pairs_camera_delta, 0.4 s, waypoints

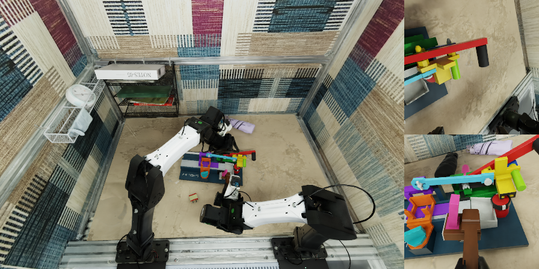R 106 216 784, 8 -49 87, 97 23 4, 12. L 127 71 790, 70 44 56, 68 -19 -71, 42. Camera 863, -1 -63 -78

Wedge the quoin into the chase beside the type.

R: position x=+14 y=+10 z=-2 rotation rx=+5.1 ry=+7.6 rz=-7.6 grip=-12 | L: position x=+47 y=+3 z=+32 rotation rx=-0.8 ry=-6.2 rz=-9.9
